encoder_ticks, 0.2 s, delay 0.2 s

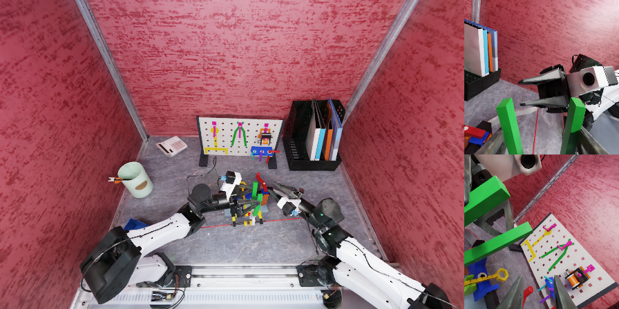R joints 30 45 17 34 -22 -43, 239 -101 263, 63 77 8, 50 -49 71, 30. L joints -42 74 32 46 39 -23, 205 -23 267, 16 -99 5, -93 -13 34, 70. Camera -111 64 879, 63 -2 -77, -1 -100 2
2387,2560,2240,2434,1803,1556,30,1572,2886,2412,2573,2489,1783,70

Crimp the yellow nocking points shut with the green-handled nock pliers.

2386,2556,2236,2462,1807,1549,30,1626,2895,2589,2237,2546,1653,68
